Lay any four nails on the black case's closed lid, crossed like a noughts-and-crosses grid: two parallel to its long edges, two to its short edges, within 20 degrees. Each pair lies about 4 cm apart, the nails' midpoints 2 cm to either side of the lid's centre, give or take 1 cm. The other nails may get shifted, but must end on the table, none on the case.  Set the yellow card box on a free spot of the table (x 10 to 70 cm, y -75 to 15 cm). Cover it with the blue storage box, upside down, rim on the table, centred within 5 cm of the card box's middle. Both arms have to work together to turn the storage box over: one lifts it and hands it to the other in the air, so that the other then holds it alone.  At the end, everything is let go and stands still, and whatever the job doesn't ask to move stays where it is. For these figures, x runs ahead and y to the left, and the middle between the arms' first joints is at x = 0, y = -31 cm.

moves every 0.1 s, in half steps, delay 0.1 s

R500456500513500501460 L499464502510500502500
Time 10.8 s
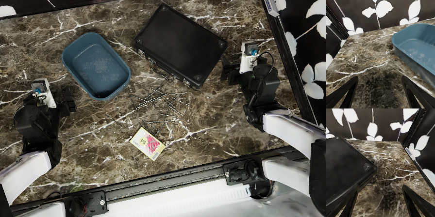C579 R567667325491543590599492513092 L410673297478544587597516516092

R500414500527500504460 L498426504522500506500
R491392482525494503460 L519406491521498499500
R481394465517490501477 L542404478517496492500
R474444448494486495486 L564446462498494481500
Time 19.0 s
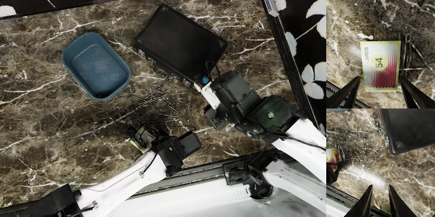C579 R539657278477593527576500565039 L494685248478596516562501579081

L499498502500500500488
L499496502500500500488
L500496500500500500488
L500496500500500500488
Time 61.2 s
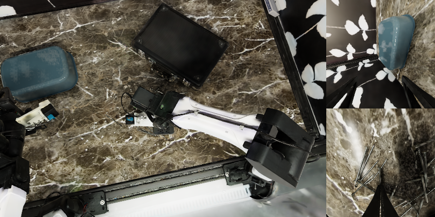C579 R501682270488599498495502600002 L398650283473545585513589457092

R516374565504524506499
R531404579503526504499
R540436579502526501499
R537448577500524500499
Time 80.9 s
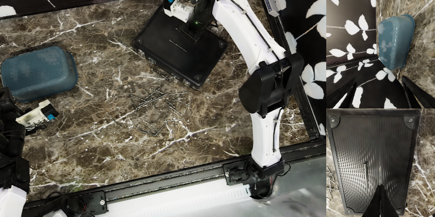C579 R525664342480597512556501583002 L398650283473545585514589457092

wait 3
R501510503503502499499
R501518503
R501526503
R501522503
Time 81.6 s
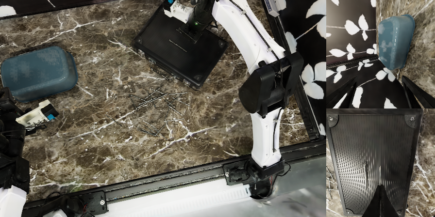C579 R525666342481598511556502583002 L398650283473545585514589457092

R500512504
R499506506
R500506504
R500504504
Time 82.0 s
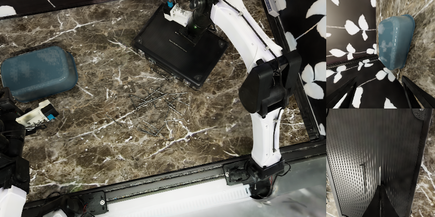C579 R525669342481598511556502583002 L398650283473545585514589457092

R501506503
R501504503
R501506503
R501506503
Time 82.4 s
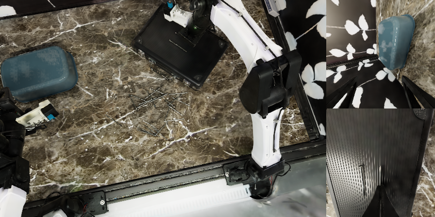C579 R525670342480597511556502583002 L398650283473545585514589457092

R501506503
R501506503
R501506503
R501506503
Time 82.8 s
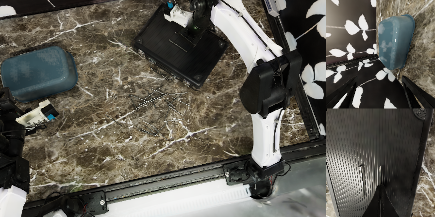C579 R525670342480597512556502583002 L398650283473545585514589457092

R501506503
R503506504
R503506504
R503506504
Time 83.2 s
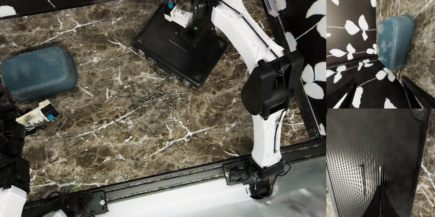C579 R525670342480597513556501583002 L398650283473545585514589457092

R501506503
R502506501
R502506501
R502506501
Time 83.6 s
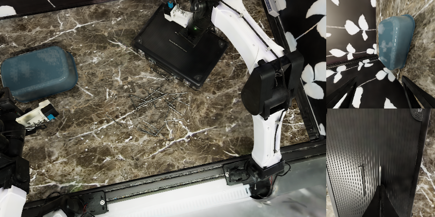C579 R524670342479597513556501583002 L398650283473545585514589457092

R502506501498500499514
R502506501498500499507
R501506498
R501506494
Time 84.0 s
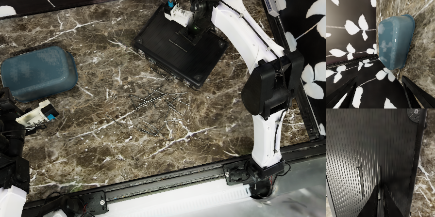C579 R525670343480597514557500582007 L398650283473545585514589457092

R501506494
R503506495
R503506495
R502458496507500503500
R500410496516500508500
R501372487525498512500
R501332478535496514500
R501344485533496514500
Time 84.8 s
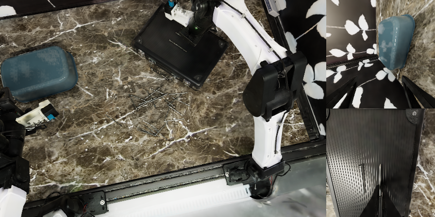C579 R525664341479596517557498582006 L398650283473545585514589457092

R494388466526488510500
R490446442514480502500
R487480421506474496500
R477478418508468497500
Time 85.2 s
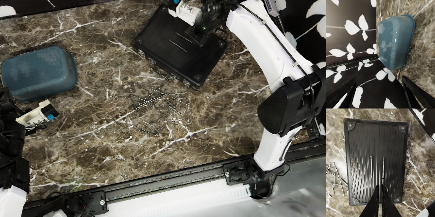C579 R526658333478596518552496585006 L398650283473545585514589457092

R472466423513468500500
R477462427514468502500
R477466427514468502500
R477474427513468501500
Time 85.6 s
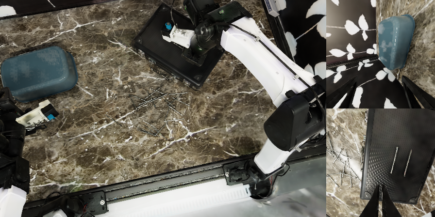C579 R524661319479597512539497592006 L398650283473545585514589457092

R477478427513468501500
R478480425511466501500
R478480425511468501500
R480480426510468502500
